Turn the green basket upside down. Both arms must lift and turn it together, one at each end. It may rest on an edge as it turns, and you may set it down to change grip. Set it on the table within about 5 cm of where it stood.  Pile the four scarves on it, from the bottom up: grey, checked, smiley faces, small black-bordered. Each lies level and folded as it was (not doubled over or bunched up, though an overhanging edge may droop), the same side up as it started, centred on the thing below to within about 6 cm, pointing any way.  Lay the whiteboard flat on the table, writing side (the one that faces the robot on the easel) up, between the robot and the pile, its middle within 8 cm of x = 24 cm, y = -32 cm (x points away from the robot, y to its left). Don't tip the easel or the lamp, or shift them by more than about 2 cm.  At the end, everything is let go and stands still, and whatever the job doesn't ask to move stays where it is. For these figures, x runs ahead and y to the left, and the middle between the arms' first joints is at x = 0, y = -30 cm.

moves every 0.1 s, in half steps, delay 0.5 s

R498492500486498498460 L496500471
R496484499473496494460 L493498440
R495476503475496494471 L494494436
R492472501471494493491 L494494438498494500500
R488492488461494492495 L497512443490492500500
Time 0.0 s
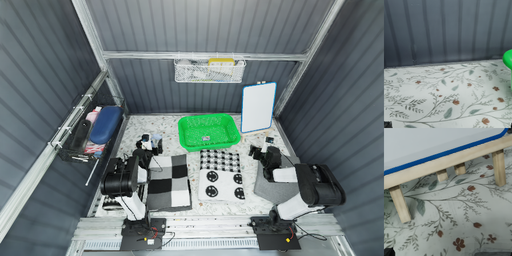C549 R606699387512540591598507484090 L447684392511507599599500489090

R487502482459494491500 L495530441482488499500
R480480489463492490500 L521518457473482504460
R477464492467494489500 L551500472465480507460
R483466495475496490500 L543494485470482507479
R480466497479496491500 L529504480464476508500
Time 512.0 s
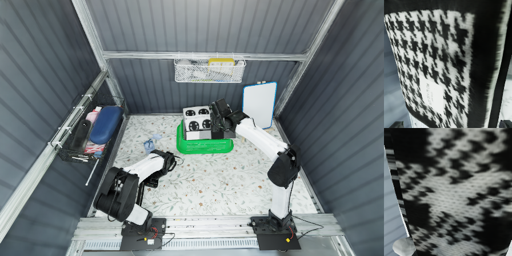C549 R533662404488572568510569429042 L436698330431572497572569501072

R513558456474498486500
R514550462478498488500
R515538472483500491500
R513522484489500492500
R509506493495500495500
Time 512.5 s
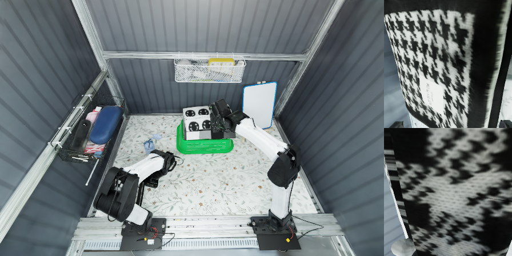C549 R532663403488573567510568427042 L436698330431572497572569501072

R506500499
R504496503
R501494504
R501492506
R501492506
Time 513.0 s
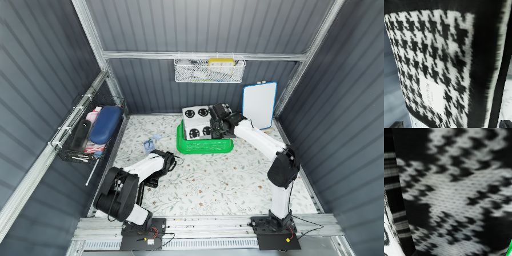C549 R534670397490580559514559421042 L436698330431572497572569501072

R501492506
R501496506
R501498506
R501498504
R501500504
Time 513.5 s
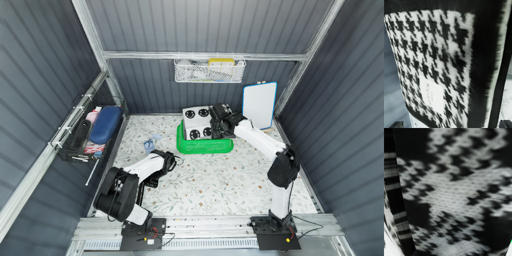C549 R534670397491581558514559420042 L436698330431572497572569501072

R501500504
R501502508502500500540 L503528509502504498500
R498502512502498498540 L504558515505508497500
R498504512502498500530 L504556515505508497500
R498504514500498500509 L497550516504508499500
R500512512496498499505 L493540521507506497500
R502512498 L479536515504504501495
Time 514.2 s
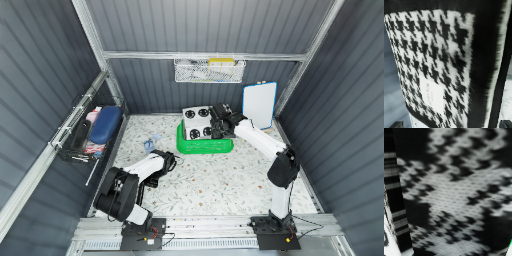C549 R534669397491581558514559420050 L436698330431572498572569501072

R505516481494498497500 L472530510502504502495
R513516454490498496500 L474522510504504503492
R521510428489500494500 L476518510506502503495
R524472423494500497500 L485516508506502503490
R518434426502502500500 L493520505504502501493
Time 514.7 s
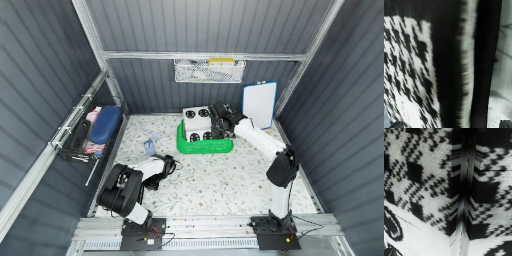C549 R533666400489578561514562423088 L434708330432573498573568499070

R514434439 L500520502
R534462449502496486495 L500518502500502498490
R554484456502490472495 L502518500500500498495
R571494459507484459490 L504518501501500496490
R582496458508480449490 L504516501501500496490
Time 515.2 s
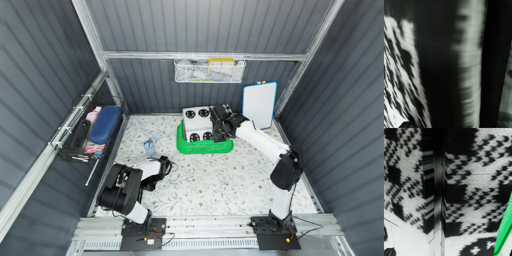C549 R535666393491580560517560422088 L430711330431572499572569499057

R583492463511478445490 L506516501501500494490
R582488468513478445490 L506516501501498494490
R581488472515478446491 L506512501501498494495
R581486476515478446495 L506510499499498496495
R578484478515478444500 L506510499499498494495
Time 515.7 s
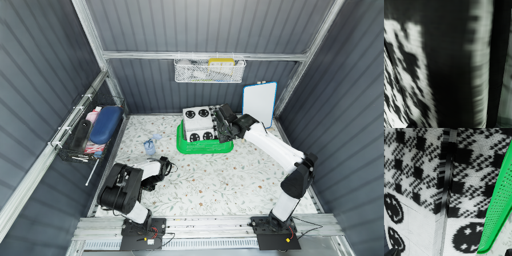C549 R543658386498576565529562428076 L429711331429571500571571498045

R576482480517478444500 L506510499499498494505
R578482482517478444500 L506510499499498494500
R580482482517478446500 L507510497499498494500
R577480484517480446500 L507510497499498494500
R576480484519480446500 L506510499499498494500
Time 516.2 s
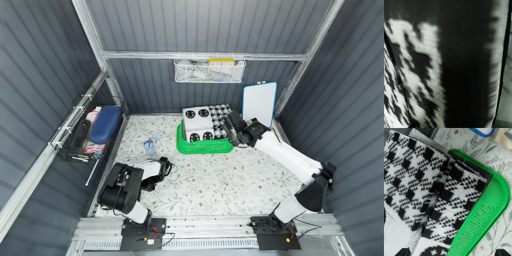C549 R555655381510569572556556438065 L429712331429570500570571498045

R574480483519478444500 L507510497499498494500
R574482483519478446500 L507510497499498494500
R550484492514484462500 L507510497499498494500
R539484494512484465500 L507510497499498494500
R533488497511484467500 L507510497499498494500
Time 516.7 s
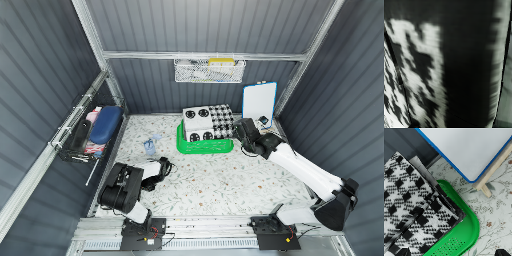C549 R569651377520555581579539453065 L429712331429570500570571498045

R538498492509486467500 L507510497499498494500
R528498492508488477500 L507510497499498494500
R517494495507486481500 L507510497499498494500
R511500498504486485500 L507510497499498494500
R511506496504486485500 L507510497499498494500
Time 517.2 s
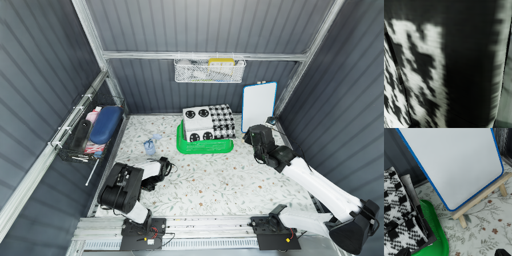C549 R581647374525540588591520465065 L429712331429570500570571498045

R509506495504486486500 L507510497499498494500
R507506495504486488500 L507510497499498494500
R507504495504488488500 L507510497499498494500
R505506497504488490500 L507510497499498494500
R500508498503488494500 L507510497499498494500
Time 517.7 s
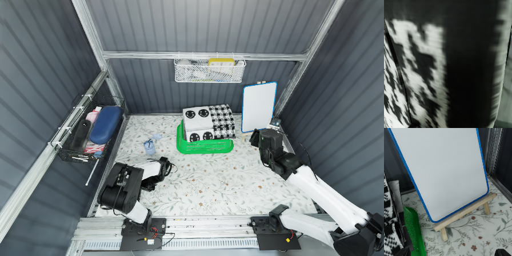C549 R588645373527532591595506469065 L429712331429570500570571498045

R496510499502490498500 L507510497499498494500
R492512501502492500500 L507510497499498494500
R490514500500492502500 L507510497499498494500
R492516499499492504500 L507510497499498494500
R492516499499492504500 L507510497499498494500
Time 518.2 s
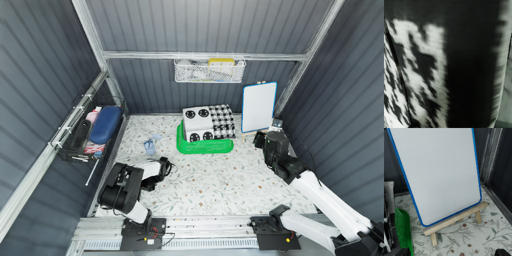C549 R591644372527527592596498473065 L429712331429570500570571498045

R494512499499494504500 L507510497499498494500
R496504499 L507510497499498494500
L507510497499498494500
L507510497499498494500
L507510497499498494500
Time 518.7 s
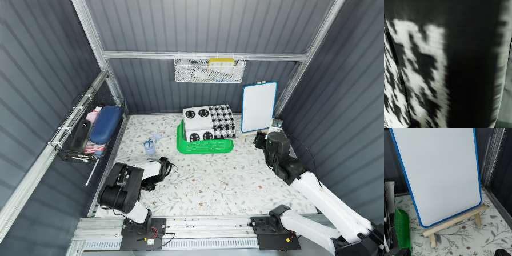C549 R591645371525527593597497475065 L429712331429570500570571498045

L507510497499498494500
L507510497499498494500
L504488490496498497500
L501468484492496499500
L507450495498498500500
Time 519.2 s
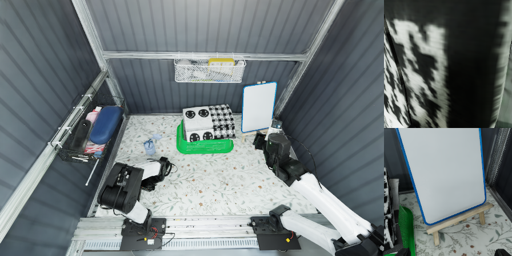C549 R591645371522527594597498477065 L429712331429570500570571498045

L511432508504502503500
L506438511505502505500
L501452508505502507500
L496466501503502507500
L496470499503502507500
L496470501503502507500
L496470501503502507500
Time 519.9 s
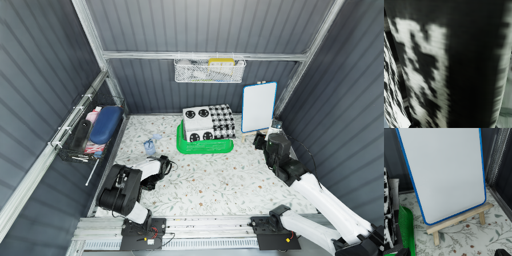C549 R591645371522527594597498477065 L431707331431572499572569498045

L495474503503502507500
L495480505503502507500
L495488505503502507500
L495492503
L497494504
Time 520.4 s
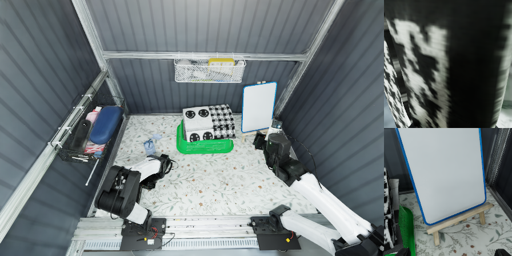C549 R591645371522527594597498477065 L431706331430572499572570497045

L499496504
L499500504
hold
hold
hold
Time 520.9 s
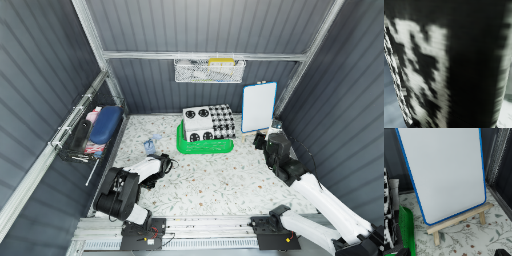C549 R591645371522527594597499477065 L431703331429570500570571497045

hold
hold
hold
hold
hold
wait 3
